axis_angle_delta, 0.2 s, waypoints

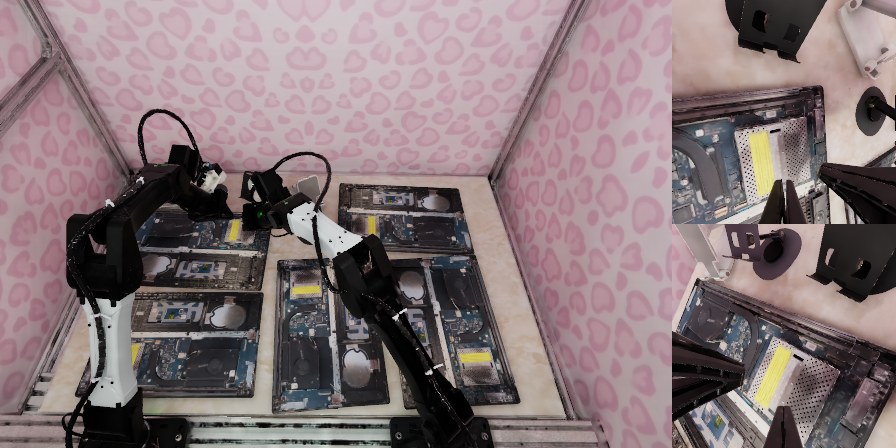R 503 136 71, 38 61 -70, 39 -79 -47, 0. L 512 188 81, 26 -46 -85, -14 -89 43, 0. Camera -139 -80 882, 62 -2 -79, -1 -100 2

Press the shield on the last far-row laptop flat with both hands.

right position: 0.6 0.6 -1.1; rotation: 0.54 -0.69 -0.48 1.9
left position: -0.4 -0.5 -2.1; rotation: -0.72 0.70 -0.01 2.6
